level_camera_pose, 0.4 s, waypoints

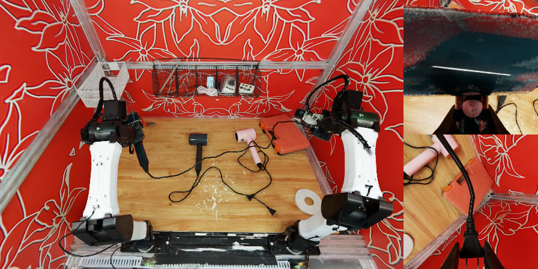R 452 556 513, 5 78 63, 44 -58 68, 27. L -269 562 472, -4 80 60, 90 -23 37, 34. Camera 889, 0 76 65, 100 1 0
R613639378505578563544442568027 L433641368496580560590477537034

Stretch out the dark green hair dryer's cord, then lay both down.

R615641378501581559541446574000 L432640367501581559592477530000
